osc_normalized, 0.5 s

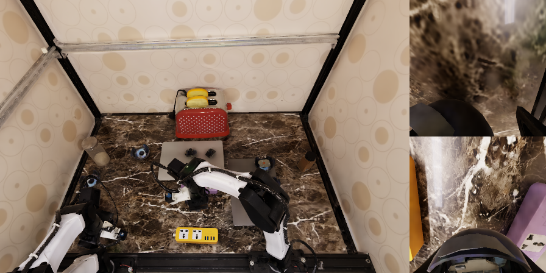R 218 -30 62, 0 1 -100, 99 11 0, 72. L 128 353 19, 2 18 -98, -96 27 3, 87. Camera -110 -72 903, 61 0 -79, -4 -100 -3

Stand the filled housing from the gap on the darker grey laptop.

[0.253, -0.283, 0.060, -0.006, 0.002, -0.061, -0.31, 0.000, 0.000, 0.000, 0.000, 0.000, 0.000, -0.85]
